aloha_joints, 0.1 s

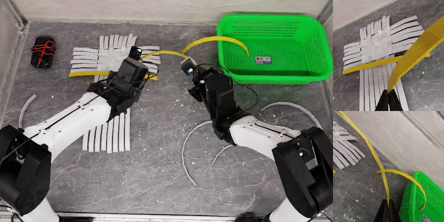R joints 27 103 49 35 14 -30, 461 -112 139, 93 20 -32, 35 -76 54, 1. L joints -32 106 73 -20 -27 -4, 438 121 116, 70 10 -71, -18 -93 -32, 1. Camera 4 -2 859, 40 -1 -92, 0 -100 1
[-0.554, 1.857, 1.272, -0.344, -0.469, -0.072, 0.01, 0.476, 1.802, 0.848, 0.617, 0.249, -0.517, 0.01]

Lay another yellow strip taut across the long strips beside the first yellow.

[-0.349, 1.830, 1.301, -0.375, -0.376, 0.351, 0.00, 0.593, 1.930, 1.122, 0.359, 0.349, -0.555, 0.00]
